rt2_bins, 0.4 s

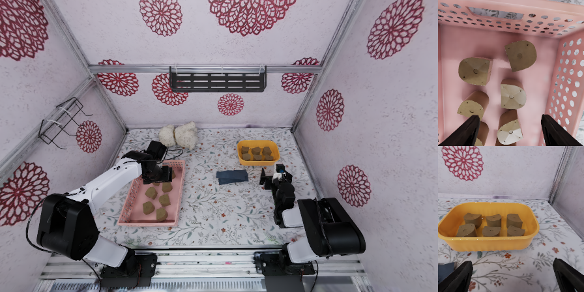R 364 -308 107, 98 -6 -19, -5 -100 5, 88. L 326 224 107, 25 3 -97, 10 -99 0, 67. Camera -52 -41 799, 64 -1 -77, -1 -100 0

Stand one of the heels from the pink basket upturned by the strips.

0 128 128 128 128 128 128 0 132 121 106 128 123 125 60
